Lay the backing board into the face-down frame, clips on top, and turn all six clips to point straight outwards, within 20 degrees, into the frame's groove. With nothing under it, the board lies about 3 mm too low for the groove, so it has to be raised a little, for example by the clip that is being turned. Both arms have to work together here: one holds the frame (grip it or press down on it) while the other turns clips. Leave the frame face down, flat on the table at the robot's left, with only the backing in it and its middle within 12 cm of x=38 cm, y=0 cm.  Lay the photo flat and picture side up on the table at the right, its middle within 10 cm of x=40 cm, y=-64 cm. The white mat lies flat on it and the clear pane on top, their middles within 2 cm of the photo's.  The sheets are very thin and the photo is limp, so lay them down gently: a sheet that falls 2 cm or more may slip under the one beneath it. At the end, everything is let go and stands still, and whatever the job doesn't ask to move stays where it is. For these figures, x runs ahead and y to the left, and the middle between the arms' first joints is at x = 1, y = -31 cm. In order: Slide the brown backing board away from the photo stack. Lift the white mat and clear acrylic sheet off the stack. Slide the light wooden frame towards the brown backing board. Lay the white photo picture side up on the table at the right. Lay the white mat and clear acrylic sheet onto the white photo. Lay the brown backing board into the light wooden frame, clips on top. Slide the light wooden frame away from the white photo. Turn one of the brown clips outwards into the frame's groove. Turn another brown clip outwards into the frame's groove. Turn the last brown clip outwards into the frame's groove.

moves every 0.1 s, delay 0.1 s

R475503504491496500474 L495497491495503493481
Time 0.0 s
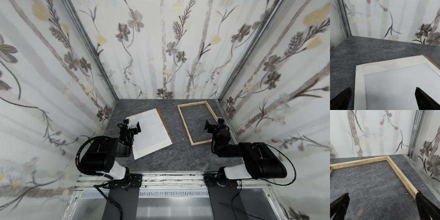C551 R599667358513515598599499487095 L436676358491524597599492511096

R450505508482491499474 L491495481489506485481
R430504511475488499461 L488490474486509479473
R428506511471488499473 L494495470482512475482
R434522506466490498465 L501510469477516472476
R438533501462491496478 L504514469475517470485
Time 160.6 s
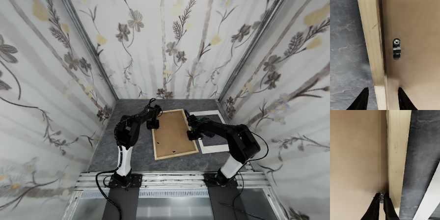C551 R557697332495600499599505514008 L477697354495600497599505511044

R506503500500500497493 L507496492500501495500
R506503500500500497493 L506497492499501496500
R506503500500500497493 L506496492499501496500
R506503500500501497493 L506495492498501496500
R506503500500500496493 L506496492498501496500
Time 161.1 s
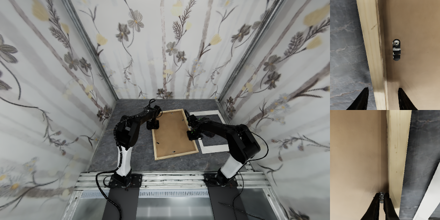C551 R557697332495600499599505514008 L477698354496600499599504511044

R506503500500501497493 L506495492498501496500
R506503500500501497493 L506495492498501496500
R506503500500501497493 L506495492498501496500
R506503500500500496493 L506495492497501497500
R506503500500501497493 L505496493497501497500
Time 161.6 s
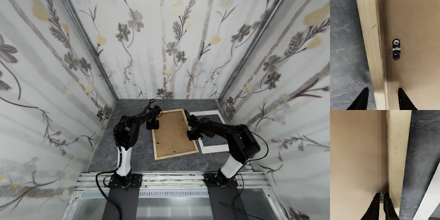C551 R557697332495600499599505514008 L477698354497600500599503511044

R506503500500501497493 L505495495
R506503500500501497493 L503495497
R506503500500501497493 L501495499
R506503500500500497493 L500496501
R506503500500501497493 L500496502
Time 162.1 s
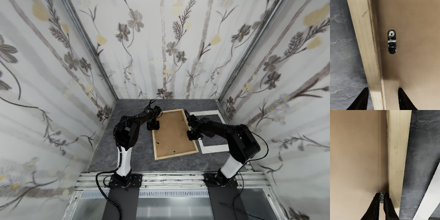C551 R557697332495600499599505514008 L479698352499600497599501511044

R506503500500501497493 L500497503
R506503500500501496493 L500497503
R506503500500501496493 L500498503
R506503500500500497493 L500499503
R506503500500501497493 L500499503
R506503500500501496493 L500499503
R506503500500501496493 L500499503
R506503500500501497493 L500499502
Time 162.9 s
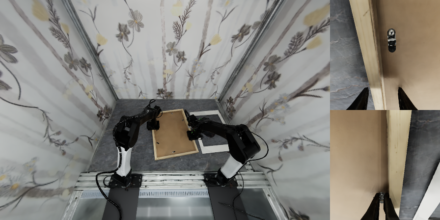C551 R557697332495600499599505514008 L479697352499600497599501511044

R506503500500501497493
R506503500500501497493
R506503500500500496493 L500500501501500500460
R506503500500501496493 L500500501501500500460
R506503500500500497493 L502500500500500499477
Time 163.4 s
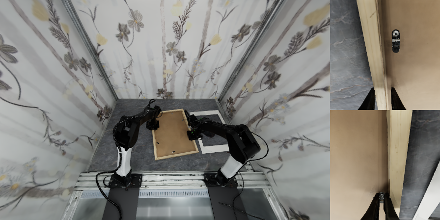C551 R557697332495600499599505514008 L477697352497600497599503511019

R506503501500501497493 L506500500500501498486
R505503500500500497493 L506500500500501498486
R505503500500500497493 L506500500501501498486
R505503500500500497493 L506500500
R505503500500500497493 L506500500
R505503500500500497493 L506500501
R505503500500500497493 L506500501
R505503500500500497493 L505500500
R505503500500500497493 L505500500
R505503500500500497493 L505500500
R505503500500500497493 L504500500
R505503500500500497493 L504500499
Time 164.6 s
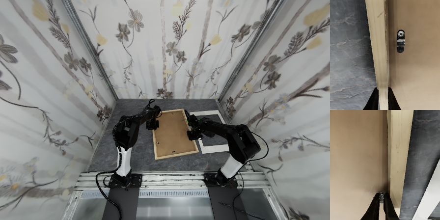C551 R557697332495600498599505514008 L477697352497600498599503512014

R505503500500500497493 L504500499
R504503500500500496493 L503500499499499499490
R502502500500499495493 L502500499499498499490
R502501500500499494493 L501500499499496499490
R502500500500499493493 L500500499499495499490
R501500501500499493514 L499500499499495499490
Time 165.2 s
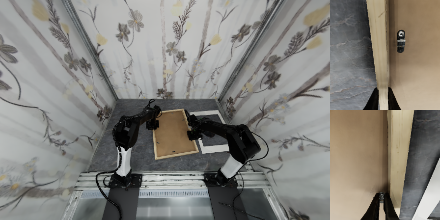C551 R557697332495600498599505514008 L478697353497600498599503512014

R501500502500499494505 L499500498499496499490
R501500502501499495500 L499500498499496499490
R503500503501500495500 L496500497498497500490
R501499503501500496500 L496500497498497500490
R501499503501500497500 L496500497498497500490
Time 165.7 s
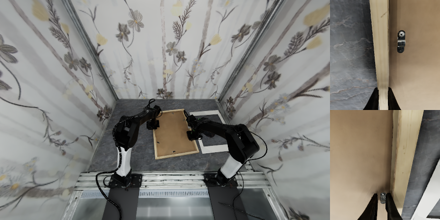C551 R557698331499600498599502515013 L478697353499600499599501513014

R501499503 L496500497498497500490
R501498503 L496500497498497500490
R501496503 L496500497498497500490
R501496504 L496500497
R500497506 L496500497
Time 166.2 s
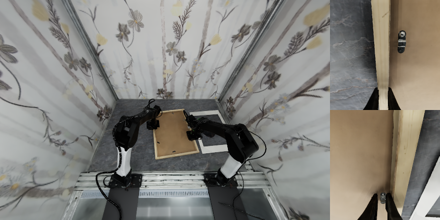C551 R557698331500600498599500516013 L479697353499600499599501515014

R499497507 L496500497
R499497509 L496500497
R499497510 L496500498
R499497511 L496500498
R499497510 L497500498
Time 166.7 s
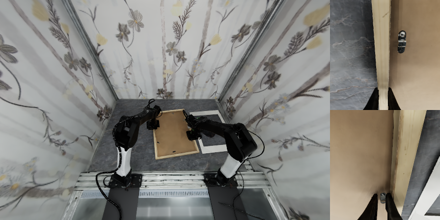C551 R557698331501600496599499516013 L479697353499600499599501515014

R499497510 L498500498
R499497510503501500500 L498500498
R499497510503501500500 L498500498
R499497510504501500500 L498500498
R499497510504501501500 L498500498
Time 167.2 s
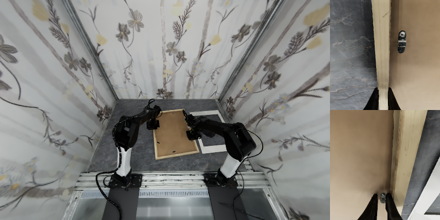C551 R557698331502600494599499516013 L479697353500600499599501515014

R499497510504501501500 L498500498
R499497509504500501500 L499500499
R499497509504500501500
R499497506
R499497504
R499497502
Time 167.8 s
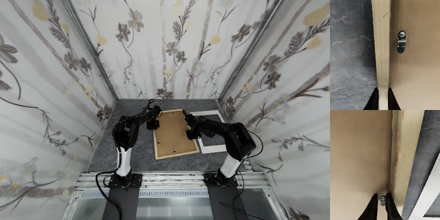C551 R557698333502600497599498516013 L479697353500600498599500516014

R499497501
R499498499
R499498498
R499498498
R499498498
R499498498
R499498498
R499498498
R499498498
R499499498
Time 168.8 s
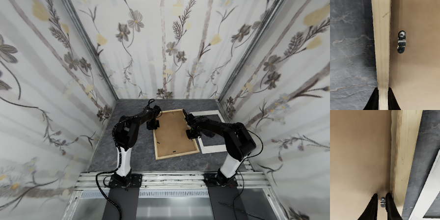C551 R557697334502600499599498515013 L479696353500600498599501516014

hold
hold
R501499498 L499502500
R501499497 L499503500
R501499497 L499503500
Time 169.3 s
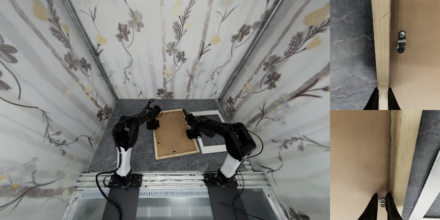C551 R557697334501600498599499515013 L479696353500600498599501516014

R502500497 L499503500
R505502496 L499503500
R506503496499500497500 L499503500
R506503496499500497500 L499503500
R506503496499500497500 L499503500
R506503496499500497500 L499503500
R505502497 L499503500
